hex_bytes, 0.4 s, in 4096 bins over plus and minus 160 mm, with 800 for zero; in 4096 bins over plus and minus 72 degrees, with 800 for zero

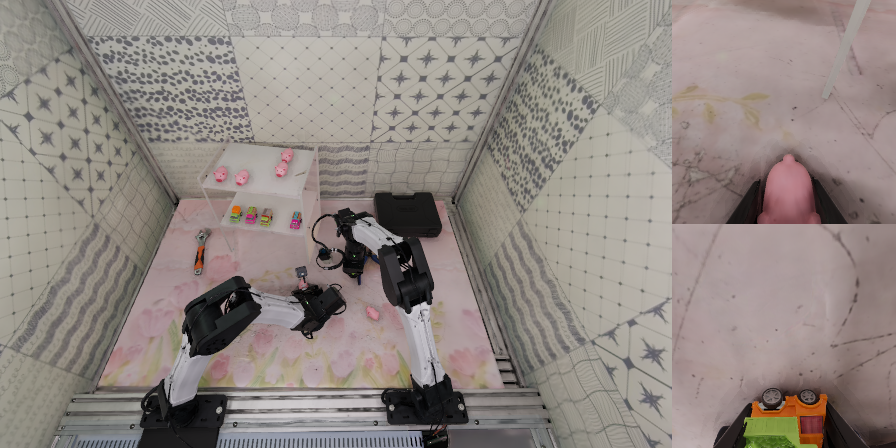R 65 887 526, 1 100 -1, 13 1 99, 47. L -101 890 456, -25 54 80, 96 1 29, 36. Camera 903, 0 77 63, 100 -1 0

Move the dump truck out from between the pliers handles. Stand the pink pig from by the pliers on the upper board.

7F480C7F38028038009508187E9808812816800CC5
